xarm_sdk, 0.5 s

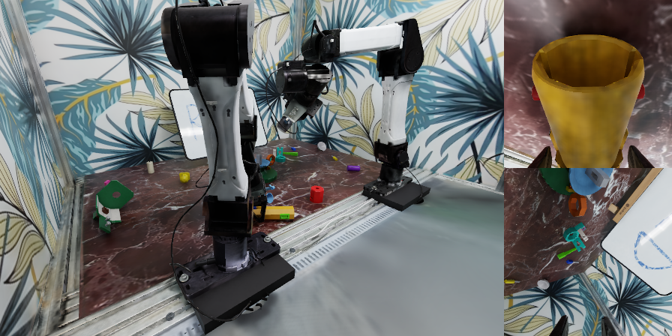R 224 -62 240, 71 -27 -65, 68 51 52, 24. L 111 153 22, -14 -23 -96, 83 -55 1, 54. Camera -301 462 349, 77 -53 -36, -57 -82 0
right.set_servo_cartesian([224.3, -62.3, 240.3, 141.3, 33.0, 103.0])
right.set_gripper_position(218)
left.set_servo_cartesian([111.4, 152.9, 21.9, 179.5, 15.8, 56.4])
left.set_gripper_position(494)

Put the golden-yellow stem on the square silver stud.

right.set_servo_cartesian([224.2, -62.5, 240.1, 141.3, 33.0, 103.1])
right.set_gripper_position(216)
left.set_servo_cartesian([111.8, 153.5, 21.4, 179.6, 15.5, 56.6])
left.set_gripper_position(0)
